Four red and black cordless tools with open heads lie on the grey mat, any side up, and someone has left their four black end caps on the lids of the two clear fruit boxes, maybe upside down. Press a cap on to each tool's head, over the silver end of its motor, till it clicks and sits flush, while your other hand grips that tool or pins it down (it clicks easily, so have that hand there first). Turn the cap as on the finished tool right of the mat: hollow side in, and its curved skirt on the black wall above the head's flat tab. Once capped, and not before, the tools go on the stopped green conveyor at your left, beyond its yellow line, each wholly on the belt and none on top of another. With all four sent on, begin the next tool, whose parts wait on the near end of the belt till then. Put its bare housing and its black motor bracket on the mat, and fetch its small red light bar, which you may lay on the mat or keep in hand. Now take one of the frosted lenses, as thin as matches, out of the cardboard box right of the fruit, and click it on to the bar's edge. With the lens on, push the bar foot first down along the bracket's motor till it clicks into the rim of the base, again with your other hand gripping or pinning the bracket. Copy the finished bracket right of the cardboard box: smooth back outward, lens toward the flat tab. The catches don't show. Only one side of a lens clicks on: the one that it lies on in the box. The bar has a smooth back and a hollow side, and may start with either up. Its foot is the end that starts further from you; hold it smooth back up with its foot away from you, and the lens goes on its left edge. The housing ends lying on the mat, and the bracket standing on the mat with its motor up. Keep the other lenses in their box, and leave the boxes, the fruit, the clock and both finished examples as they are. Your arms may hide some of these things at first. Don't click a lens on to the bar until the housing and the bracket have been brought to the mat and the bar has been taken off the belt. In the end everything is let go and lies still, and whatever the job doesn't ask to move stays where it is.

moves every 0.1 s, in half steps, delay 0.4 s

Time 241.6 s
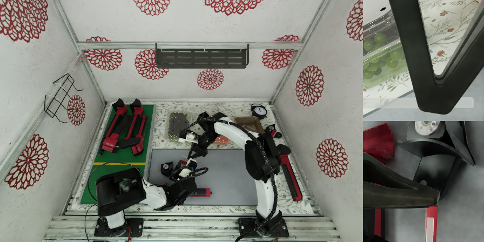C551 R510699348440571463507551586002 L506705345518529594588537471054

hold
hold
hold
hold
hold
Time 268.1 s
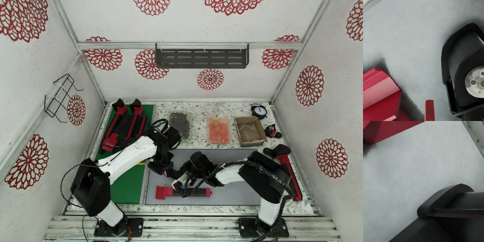C551 R493719337421559519462430560003 L481697333500600500555500583004

R505512496 L506532515
R507512497496500495500 L506528515
R507512497 L505522513
R507512495 L505516513
R505512496 L503514512
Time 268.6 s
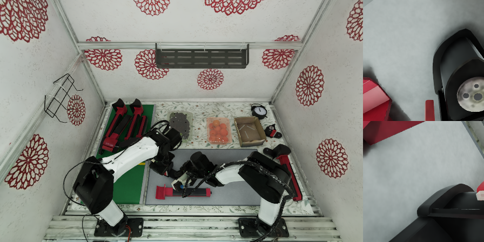C551 R493719337421559519462430560003 L482701335500600501555499583004

R506512498 L502514510
R507512497 L501512508
R505512496 L502506506
R505512496
R506512498
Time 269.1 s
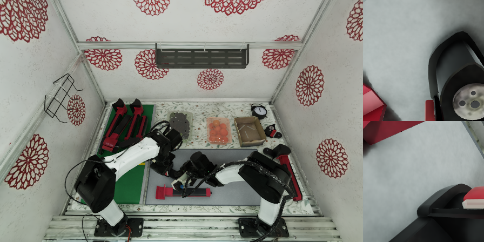C551 R493719337421559519462430560003 L482703335500600501555499583004

R507512497
R507512497496500495500
R507512497 L498506501501500497496
R507512495 L498510501500500496496
R505512496 L496516502500500494496
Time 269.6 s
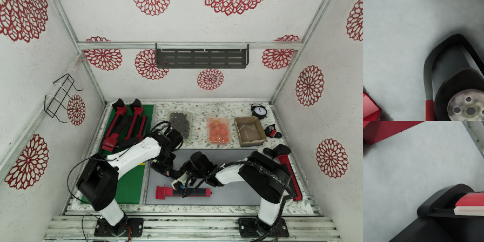C551 R493719337421559519462430560003 L483704336500600501556499583004

R507512497496500495500 L500516500499500492496
R507512495 L502514499498502490496
R507512495 L502514499498502490496
R505512496 L501514497497502493496
R506512498 L498514496498500494496
R507512495496500495500 L497516493497500497496
